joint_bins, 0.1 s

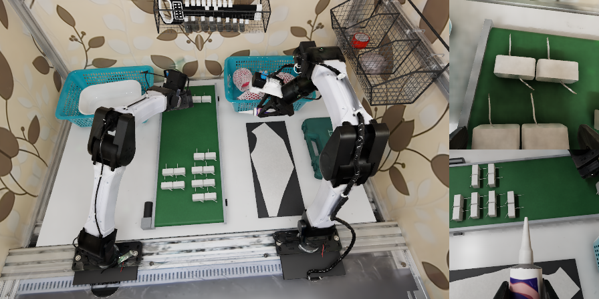R joints 1 102 102 -83 -42 -80, 339 -184 244, 6 67 -74, 99 -11 -1, 25. L joints -25 137 110 -28 -20 -27, 567 114 52, 64 9 -77, 15 -99 1, 94. Camera -161 -40 851, 52 -3 -85, -7 -100 0

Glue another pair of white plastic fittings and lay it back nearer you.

128 128 128 128 128 128 0 128 129 129 127 128 128 255
